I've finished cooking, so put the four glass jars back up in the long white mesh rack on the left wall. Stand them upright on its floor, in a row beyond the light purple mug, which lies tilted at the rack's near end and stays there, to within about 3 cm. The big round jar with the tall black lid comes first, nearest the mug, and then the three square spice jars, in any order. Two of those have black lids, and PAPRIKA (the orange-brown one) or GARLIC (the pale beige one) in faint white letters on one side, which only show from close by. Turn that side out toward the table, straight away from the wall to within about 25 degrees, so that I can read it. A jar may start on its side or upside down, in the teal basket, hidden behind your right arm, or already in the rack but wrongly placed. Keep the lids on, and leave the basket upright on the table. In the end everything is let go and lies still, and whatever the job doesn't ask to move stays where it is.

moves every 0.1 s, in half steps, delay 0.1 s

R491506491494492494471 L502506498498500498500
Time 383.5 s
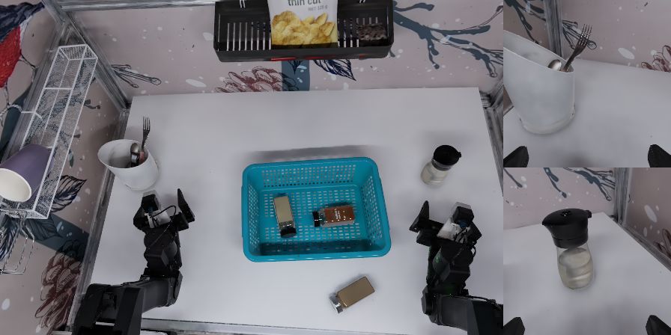C562 R596740336532520593594508466087 L421734348477520595597496524087

R485514481487486489471 L504510496494500496500
R473516462479474481485 L508514493492502495500
R464514446474466476500 L511514491490504495500
R462510440474464472500 L519508489491504493500
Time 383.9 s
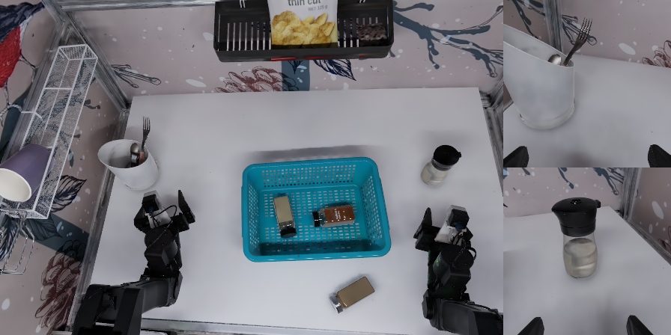C562 R593740332525523594597499474059 L421736347477523595597497524087

R460516439472462472500 L523506486489506491500
R460528441466462472500 L527506486489506489500
R462534438462462472500 L527506484487506489500
R460536439462462472500 L527506484487506489500
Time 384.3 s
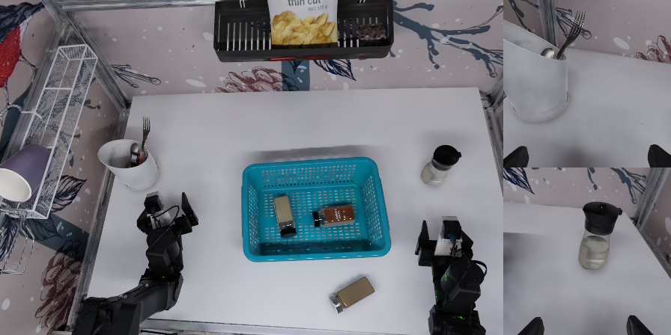C562 R588736324513526596598484491059 L425736345481527594598494521087

R460534441462462472500 L527504486487506489500
R458528443462462471500 L527500488487506489500
R458518445464460470500 L527498488487506489500
R456512445464460468500 L529492490489506489500
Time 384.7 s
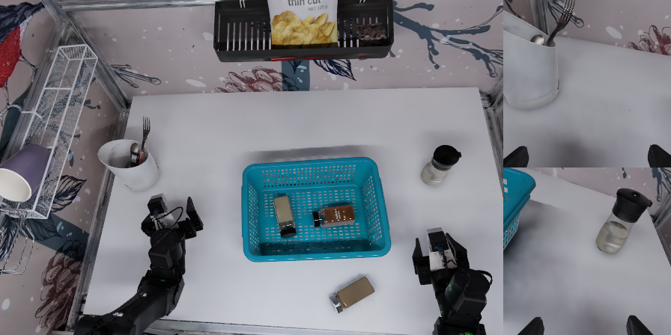C562 R582738316502538593595470510059 L428737343486534593598491518087

R454516441464458468500 L530488492489506489500
R458516439462458467500 L530488492489504491500
R460518437462458467500 L529488490489504491500
R462508442466460466500 L529488488489504491500
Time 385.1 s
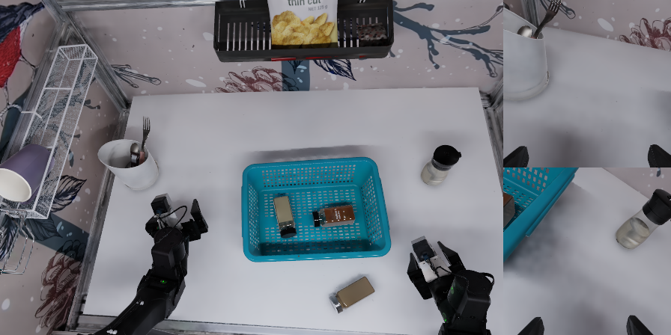C562 R577738309493552585585458532059 L433736341491539592598488515087

R462498446470462468500 L527486488487504491500
R465492452474464468500 L525484488487502491500
R471490454476466468500 L527482488487502491500
R473492458476468468500 L529484484487502491500
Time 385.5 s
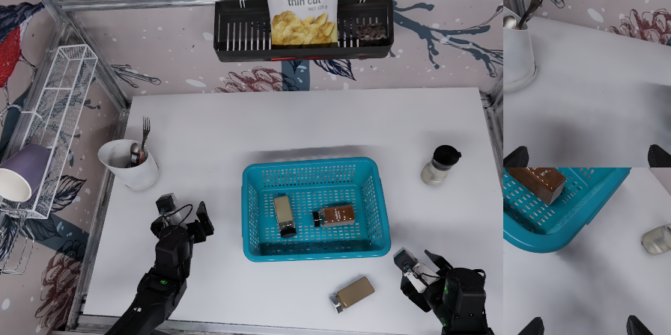C562 R569737302485563576569451554059 L438734339496544590598484512087

R475494460474468468500 L529484482487502491500
R473494462474468470500 L529484482485500491500
R473494464476470470500 L527482482485500491500
R472492466478468469500 L531480484487500491500
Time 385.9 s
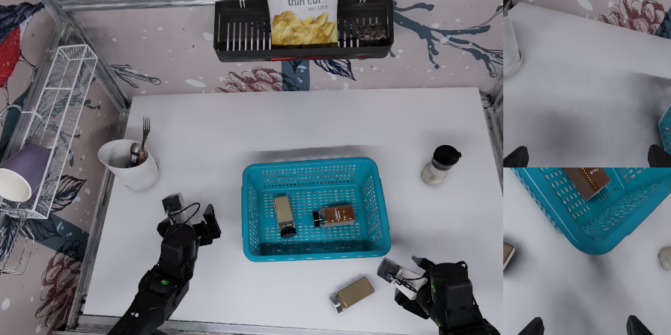C562 R564737298482573566552450569059 L443733337501550587598481510087

R470492470480468471500 L531478482487500491500
R472492474480470471500 L535480482487500493500
R472494474480468471500 L535480480485500493500
R472496474478468469500 L537484479485500493500
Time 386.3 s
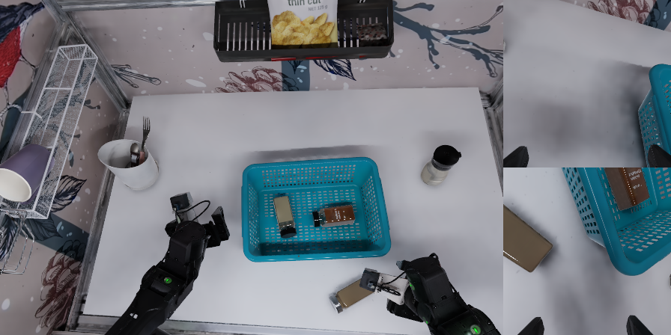C562 R557736293481582554531453583059 L450731334506555583597478507087

R472496474478468469500 L535490478483500493500
R472498474480466469500 L537498477484498495500
R472500476480466469500 L537506477482498497500
R474504476478466469500 L537510479482498497500
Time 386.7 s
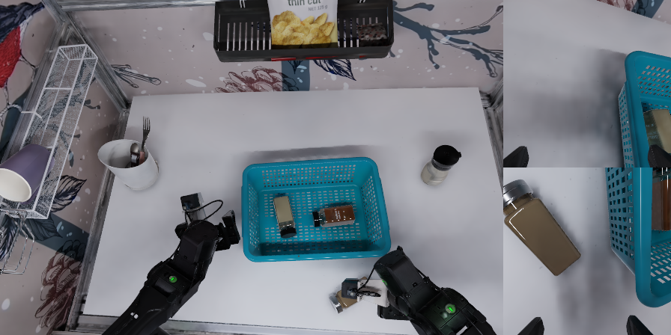C562 R549738290486591538505462593059 L459731330512562578597475505087

R472504478478466469500 L533512480484496499500
R473508480478464469500 L533512482486496499500
R472510478478462469500 L533514482488496499500
R475512480476462470500 L529514486490496499500
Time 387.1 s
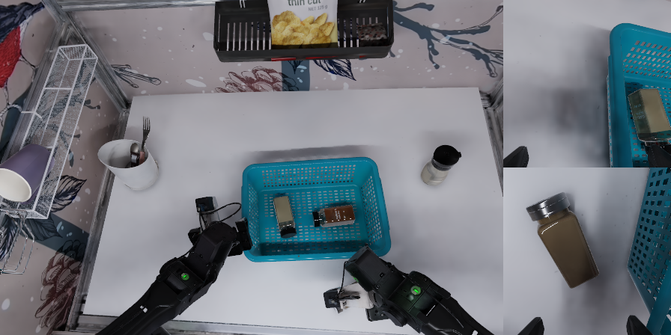C562 R543740288492596527486472595059 L465734327514568572597475505087

R475512482476464470500 L525514490490496499500
R489508485482474477500 L516504497494494498500
R493506484485476479500 L512498499
R497504484487478481500 L508494499500496500500
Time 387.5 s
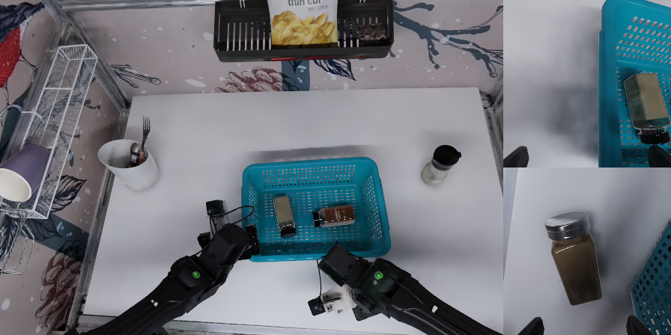C562 R537743287500598517468484593059 L470738325515572568596474506087

R493504486485478481500 L508494501
R495506486485482481500 L504496502
R503502486489486485500 L502492504
R503500486491488487500 L502490504500496500500
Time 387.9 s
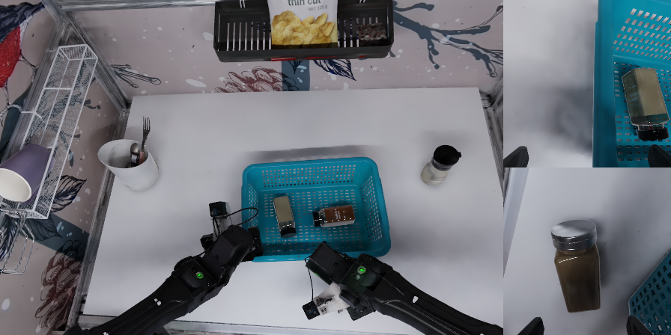C562 R535745286506599513459490591059 L471739324515573567596474506087

R503500488491490489500 L502492506
R499500490491490487500 L504494504500498502500
R501500492491492489500 L504494504
R505496490491494489500 L502490504
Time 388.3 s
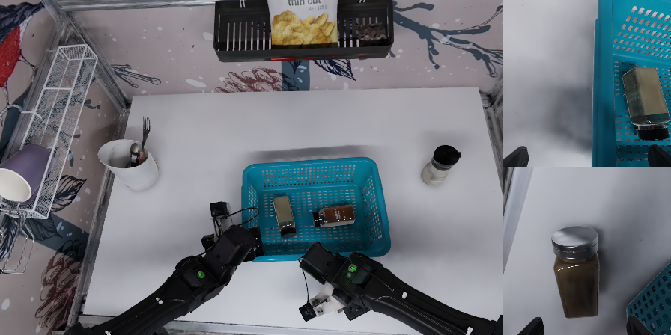C562 R533747286508599511455494589059 L472740324515573566597475506087

R511494487493494490500 L502488504
R513494487493496492500 L502488504
R513494487493496492500 L502488504
R513494487493496492500 L498490504
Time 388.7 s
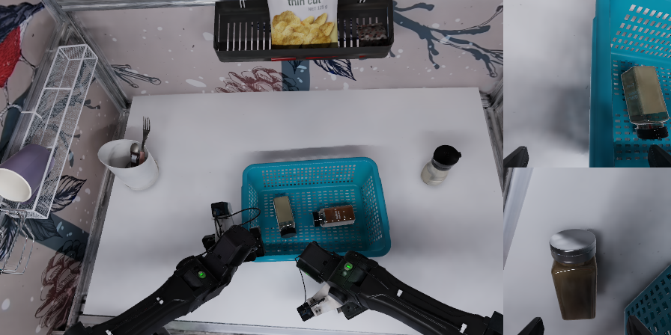C562 R532747286509599511455494589059 L472739324516573566597474505087

R511494489495496492500 L496496502
R507496491496498494500 L496500500
R506498494 L496502500
R504500498
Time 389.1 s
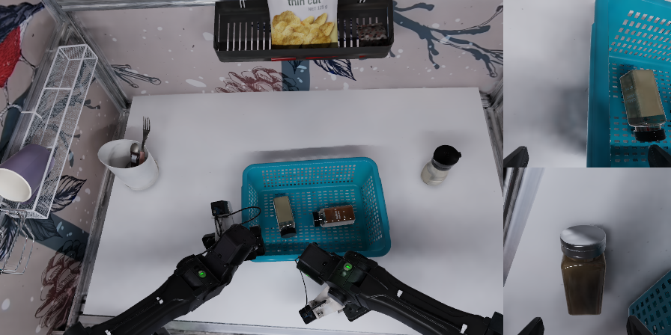C562 R534746285511599508453498588059 L472739325514573567597475506087

hold
hold
hold
hold
R496506506502498504500 L496492498496498506484
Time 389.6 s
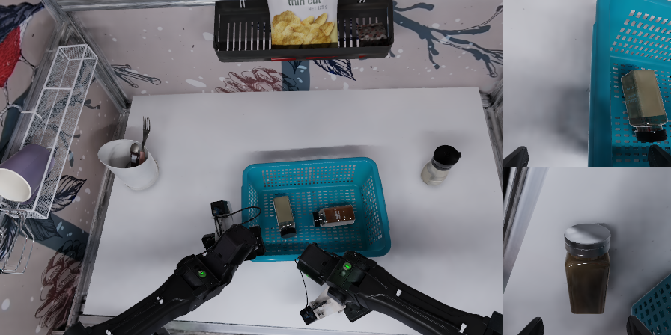C562 R534746285512599508453499588059 L472739325514573567597475507087

R493512513504496506500 L492484495491496511484
R499524516504498506500 L502458502489492515492
R507536516 L510442505487492517500
R515546511 L523442512489490517500
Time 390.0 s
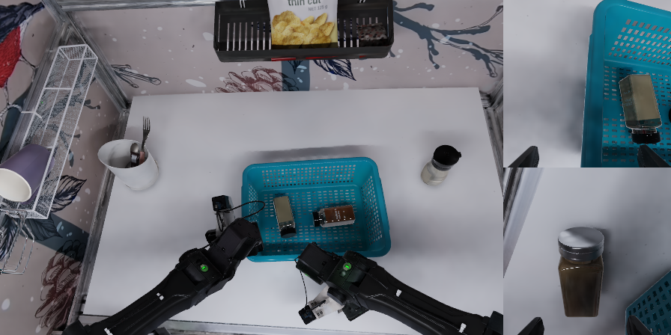C562 R533748286510599509451497587059 L475731327510575566597479509071

R515546513 L527452516489490517500
R511540511 L521472511487490517500
R507536512 L529496516489492517500
R505534512 L541514519491494517500
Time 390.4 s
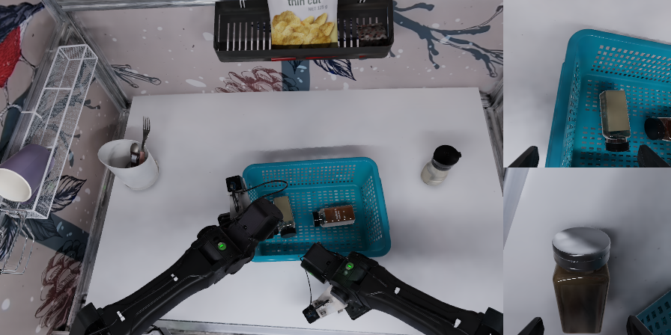C562 R535753287510599509451497587059 L482722332504577564598484513071

R505536510 L556526526493494515500
R507528508 L539522517495496510500
R508528505 L531536514497494510500
R508528505 L527548512499494510500
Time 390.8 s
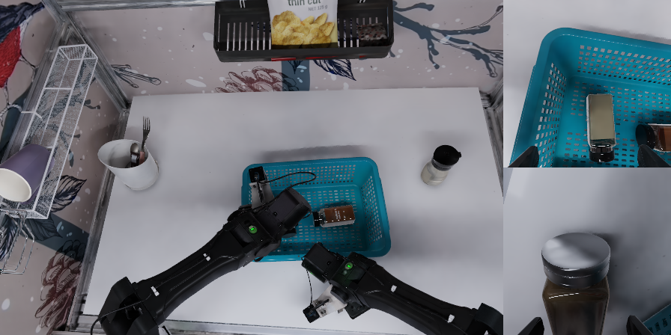C562 R535756288510599509451496587059 L491726336500579562598489515071

R510532503 L539566517499494510500
R510528503 L529556512499496508500
R510526503 L523556512
R510524503 L523556512502496502500
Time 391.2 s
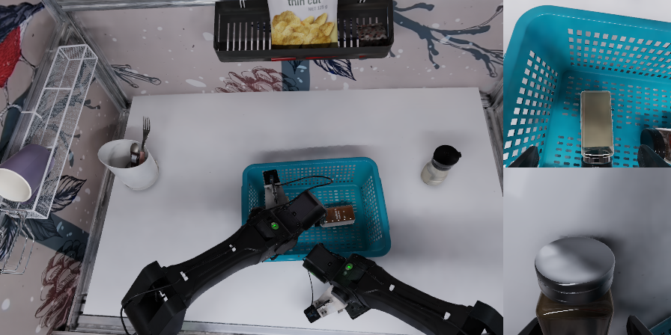C562 R536759288510599510451496587059 L496736337494580559599495516071

R510526501 L525566514
R512528501 L519584509500498506500
R512528501 L511586507
R514524501500504498500 L502580506502500502500
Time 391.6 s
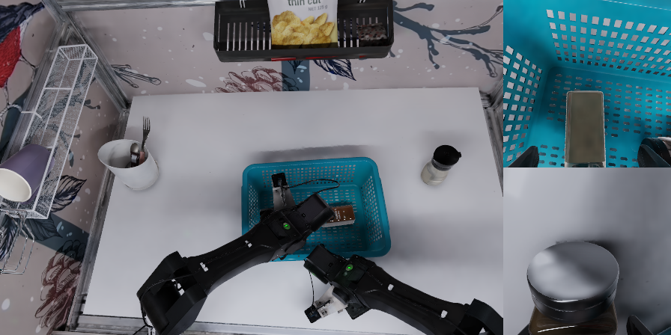C562 R536761288509599510451496587059 L500745340493580560598496517071

R512520499 L500576506
R512516499 L496566504
R514514497498504498500 L492556503
R514512497 L488544497498500504500
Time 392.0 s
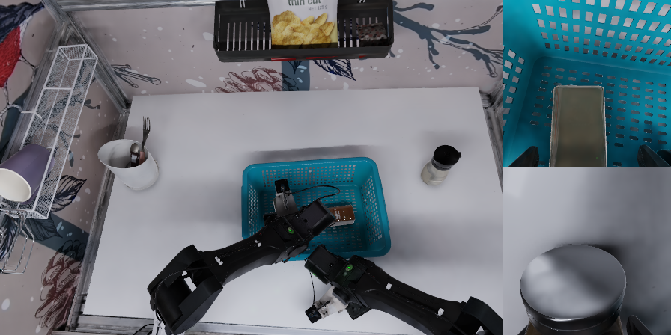C562 R537763288510599509451497587059 L501755340493579561598495517071

R512512497 L486536495496500506500
R512510495 L486528495496500506500
R510510495 L483526493496500506500
R508508497 L483524491496500506500
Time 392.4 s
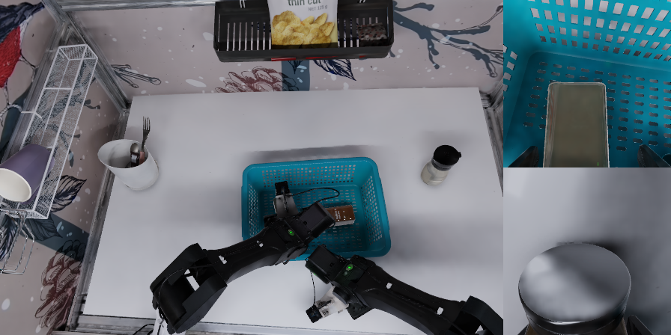C562 R538764288511599509452498588059 L501757341494579561598494517071

R504506500 L483524491495500508500
R502502500500500500460 L483524491495500508460
R500502498500500500460 L483522491495500508460
R500500500500500500460 L485520491496500506460
